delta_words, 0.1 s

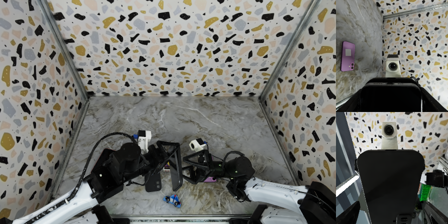R 59 601 276, -97 -24 -3, -24 97 -2, 92. L 22 591 324, 81 26 53, 30 -96 2, 74. Camera 889, 1 76 65, 100 -1 0

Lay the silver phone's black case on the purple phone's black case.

R up 2 near 1 tipaway 0 open 1 L near 1 cw 1 close 19
